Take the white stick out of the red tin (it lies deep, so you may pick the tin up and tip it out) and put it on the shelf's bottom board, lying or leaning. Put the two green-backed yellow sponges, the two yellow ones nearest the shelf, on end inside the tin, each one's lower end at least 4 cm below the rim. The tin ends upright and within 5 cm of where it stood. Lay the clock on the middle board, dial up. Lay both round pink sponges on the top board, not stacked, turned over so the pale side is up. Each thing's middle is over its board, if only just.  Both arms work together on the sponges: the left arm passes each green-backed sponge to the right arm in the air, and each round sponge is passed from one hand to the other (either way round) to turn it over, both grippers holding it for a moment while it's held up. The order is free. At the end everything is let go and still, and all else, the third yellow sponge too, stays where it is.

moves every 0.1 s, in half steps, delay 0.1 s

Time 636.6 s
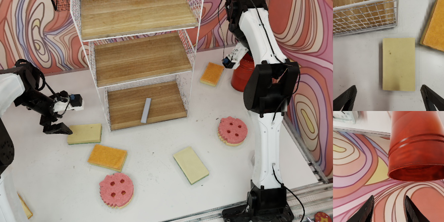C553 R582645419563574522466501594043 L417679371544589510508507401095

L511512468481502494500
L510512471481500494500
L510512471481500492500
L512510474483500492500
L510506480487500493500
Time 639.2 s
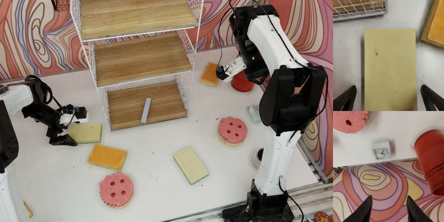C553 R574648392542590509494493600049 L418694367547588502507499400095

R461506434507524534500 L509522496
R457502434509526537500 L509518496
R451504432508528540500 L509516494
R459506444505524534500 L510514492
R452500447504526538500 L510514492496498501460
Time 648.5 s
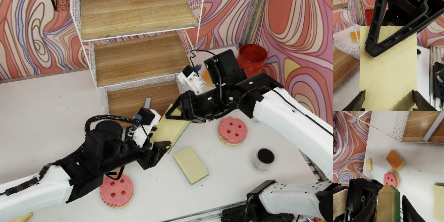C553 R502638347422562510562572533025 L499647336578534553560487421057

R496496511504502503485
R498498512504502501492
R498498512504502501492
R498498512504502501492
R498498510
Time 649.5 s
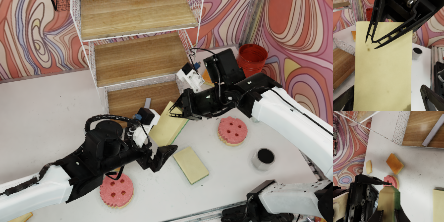C553 R501638349422561513561571534009 L498647337577535554561488422094

R502502490 L469486473498498500500
R502502488 L462490465496496501500
R522496501496500497492 L468504467489488504500
R540490515499502496492 L473520472482478508500
R561480529504504493492 L494538482477470512500
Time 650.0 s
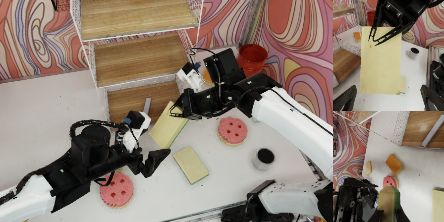C553 R502638350423562513562571533009 L493643331576534555562488422094

R568470537508506489492 L505552495473464513500
R560472527508502489492 L507546508475462511500
R561478523509504486492 L510538519478460510500
R566482526510506484492 L512528521480460506500
R573480534510510480492 L516526520482460506500
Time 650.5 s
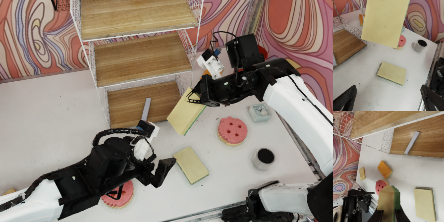C553 R515633359428565523569565531009 L496651328564548560574484435094

R554486524508508483492 L508520518487468503500
R554488526508508483492 L509524516487466505500
R559490533508508481492 L509526514485464505500
R572484548511514478492 L520530512482462506500
R552486535508508483492 L510524510487470505500
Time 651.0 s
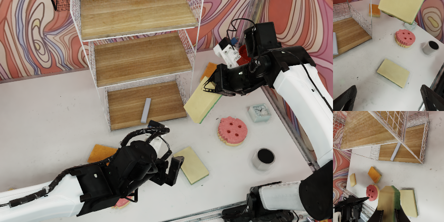C553 R527630367437570534578557527009 L501655329551556566585482450094

R548488535508506483492 L506528511486468507500
R553488542506508483492 L506530511484466509500
R561484558508510479492 L516534512482464508500
R546488542506508483492 L509530508486470507500
R544490542506506483492 L503534505486468509500
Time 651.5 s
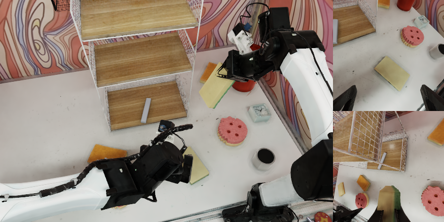C553 R536628376446573541584548524009 L505659330540563567591481464094

R548490545503506484492 L503536505483466511500
R561486562506510483492 L513538507483464513500
R545490546505506485492 L503534505487470512500
R544492544503506484492 L498538502485470513500
R547488547503506484492 L496540501485468515500
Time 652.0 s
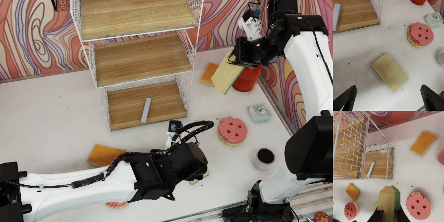C553 R545626388456576548590540520009 L510663330527570566596481481094

R560484564506510483492 L507542504483464515500
R547492547503508484492 L500538500487472514500
R546498544503508484492 L495542497487470516500
R549496547504510482492 L492544498484468517500
R561490562506512481492 L504544501484464517500
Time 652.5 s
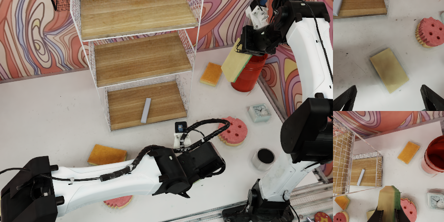C553 R553624398464577552593532516009 L514668331515577561599483497094

R549494547503510484492 L494540499486472518500
R549500547504512482492 L489544494486472519500
R553502550504514480492 L488544491483470521500
R564500565508516479492 L499548494481468521500
R553500550508514483492 L490546490484474519500
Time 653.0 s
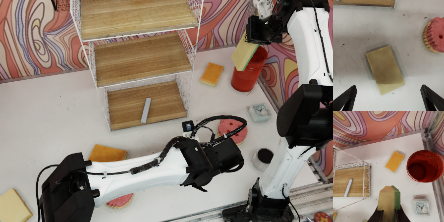C553 R563623411477578558597521509009 L520672332502583556598487516094

R556502553508516481492 L483546484483476521500
R557496559510518480492 L479544483481478521500
R563492570515518479492 L491540486482478519500
R555496559512516482492 L485542485484482519500
R549498549510516484492 L475540482486484519500
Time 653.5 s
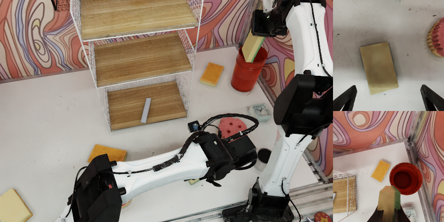C553 R572625421491577563599511501009 L524676333494587550595490529094

R544494542509514486492 L471536484488486520500
R540490541511512488492 L474532486490488518500
R537492536509512488492 L478530489490490516500
R534494532508510489492 L476530489490492516500
R527496526506508491492 L476530489490494516500
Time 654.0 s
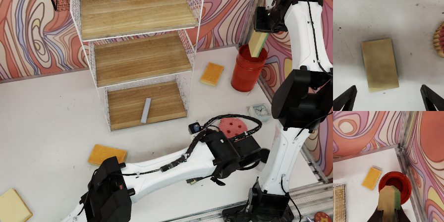C553 R577625428500575566600505495009 L524678332489588546594493535094

R524496523506508493492 L475528491493494515500
R526494524506508493492 L475528491493496515500
R526494524506508493492 L477528493495496515500
R526494524506508493492 L481524494495496513500
R523496519505506495492 L486516497498498508500
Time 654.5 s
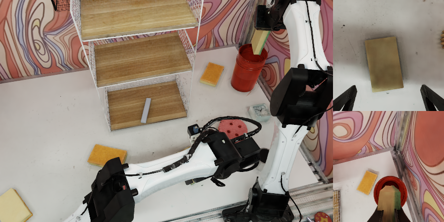C553 R580625431504574567600501492009 L523680331485589543593498536094

R519496514505506495492 L492504498
R516496512505504497492 L496496501
R514496509505504497492 L498492502
R512498509 L500490502
R513498507 L502490502
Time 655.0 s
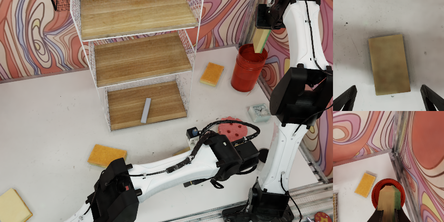C553 R581625432506573568600500491009 L521683331481589542593502537094

R511502504 L503486505
R507504504 L503486505
R504504503 L504486503
R500506502 L504486503
R500506500 L504486503
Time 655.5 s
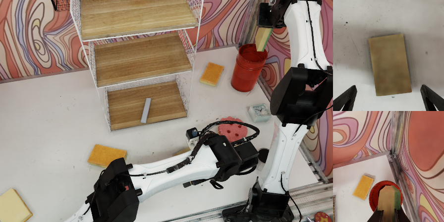C553 R582624433508571569599499489009 L521683330481589542593502537094

R498506500 L502490502
R498504500 L502494502
R498504500
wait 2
R500510502 L502512502
R501520504498500498492 L501524504
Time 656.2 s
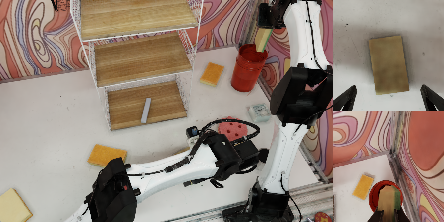C553 R582625433508572569599499489009 L521682331482589543593501537094

R503536507496500497492 L501540506
R504542509495500495492 L499556506
R504552511493500496492 L500560508
R503562515491500496492 L504562509
R503576517486500497492 L504558511
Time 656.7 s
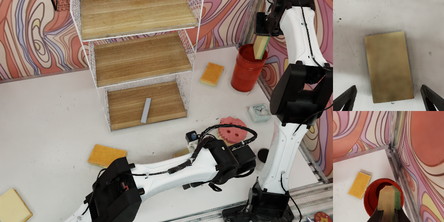C553 R583633434509575565599498488009 L521688331482589543593501537094

R501586515484498497492 L501556513
R498584512484498497492 L498548510
R496578507485498495492 L494544509
R494568509487498493492 L492538507497502505500
R494566509487498493492 L491536504497502505500
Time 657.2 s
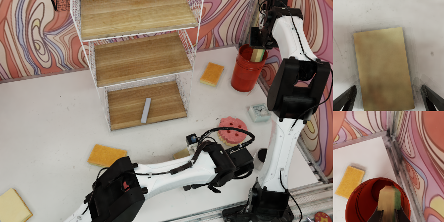C553 R585652436511583555599496487009 L523693332485589544593498537094

R490562508489498494492 L491532504496502507460
R486560507489498494492 L489532504496502507460
R485546503491496494492 L487530503496500507460
R489532504495496495492 L487530501496500507460
R489516502 L487530501496500507460
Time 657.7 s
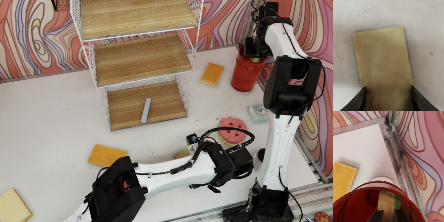C553 R584664437513586549599492487009 L523694332485589544593497536060

R492506500 L490530500496500507460
R492504498496498499520 L492526498497500505490
R490504498496498499520 L493522496497500505490
R490504498496498499516 L491510496
R490502498 L489502494
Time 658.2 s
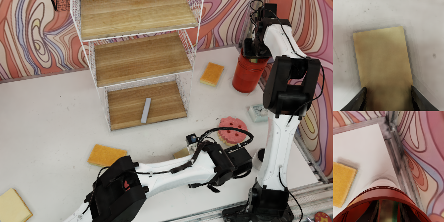C553 R584665437514586549599491487028 L522695333485588544593498536060

R491482496 L482478488
R493466492500498502500 L473456484
R493436486505498505500 L462430478499504504490
R488416477508496510500 L452404474502508502490
R474392458509490516506 L458386477509518496490
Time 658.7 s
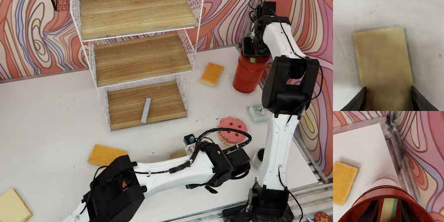C553 R583664437514587548599491488028 L519694331482588543594502535060

R463360441510486522506 L472374488517524487490
R467368452512488519513 L495394497518520483490
R460382447508484518510 L511410506521522480490
R456410436500482520506 L514428509523526480490
R449426422491478523500 L507434508522530482490
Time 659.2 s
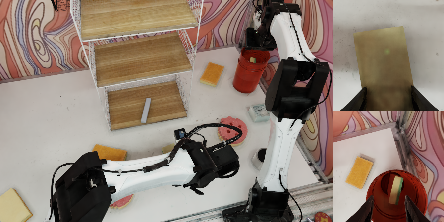C553 R578650430503587550600500494044 L510681329487586549597501525060

R458436436494482517500 L515430507520524482490
R453430431496480518508 L526418514523524476490
R449428422496478520508 L524418513524526474490
R443426412494476521500 L514420509525528477490
R452434427496480520500 L517424508521524478490
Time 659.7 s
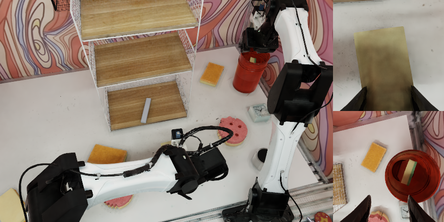C553 R571644420490590542599510503052 L507678329497583556600498509059

R447440421496480520505 L524420511523524476490
R440448418495478523505 L522420513526526475490
R430448406495476525500 L514420511525530477490
R439454420495480522500 L518422512523524476490
R439460420497480524500 L521416515524524474490
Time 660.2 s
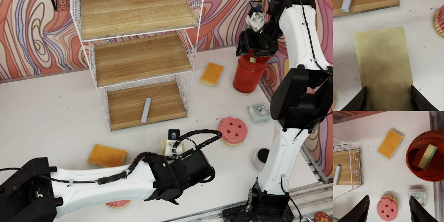C553 R563639408476591535597520512057 L505674329509578562600494493059

R438468417497480526500 L522416513524526472490
R432474404496480530500 L516418512524528474490
R441468422499482524500 L520420510520524474490
R438464424502482527500 L527416510520526472490
R436464423502482529500 L525418505520530472490
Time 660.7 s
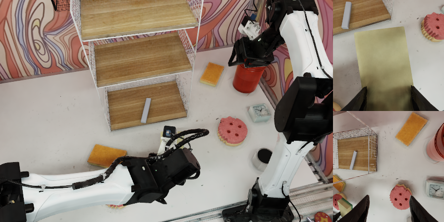C553 R554637395463589528593532520057 L503669331520571567597492479059

R431472410500480531500 L520418504522534472490
R442468426502482527500 L523420505520528472490
R440466426502482527500 L528414504520530472490
R436468423500482529500 L528412502523532470490
R429472411498480530500 L522410503523536470490
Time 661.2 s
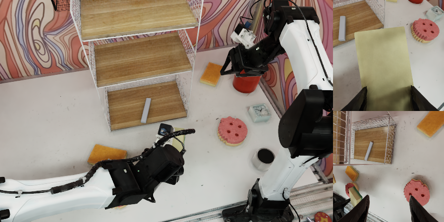C553 R546636383451584522586544526057 L501665332533565568593490465059

R440470426501484527500 L522414503520530472490
R442466424500484529500 L526410501523532470490
R439468422498484528500 L527410498525534470490
R431470410495484532500 L521408496525536470490
R442470424496486528500 L523408499523532470490
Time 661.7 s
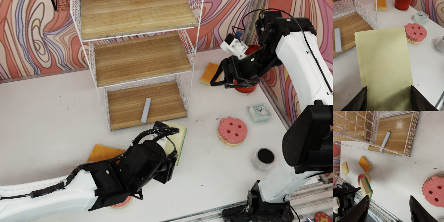C553 R537635372440579515579553531057 L500661332544560567587489452059

R444466427496488528500 L527408498523530470490
R442466426494488529500 L526410495522530472490
R436472417492488529500 L522414492522530474490
R448470428494490527500 L522416494520526474490
R454468439497492526500 L524416493520522474490
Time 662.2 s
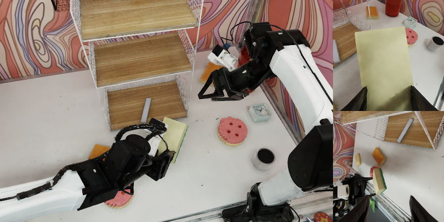C553 R525633358430571505568564536057 L498657333555553564579489440059

R460470449495494523500 L524420491518520475490
R461474451495494522500 L522424490516518475490
R467476454496494520500 L520424494516516475490
R474476460498496520500 L520426494515514477490
R478476467498496518500 L520426494515514477490
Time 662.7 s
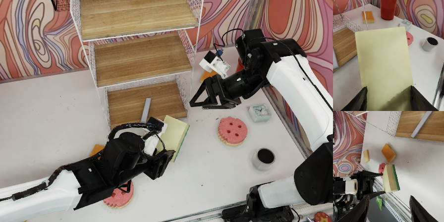C553 R519632351425566500562570537057 L499656333560551562575490435059

R482478470497498516500 L520426492513512476490
R482478470499496516500 L518426494513510476490
R481478465497496514500 L518428492513510476490
R481478465499496514500 L518430494513510478490
R482478468499496514500 L515438495512508480490
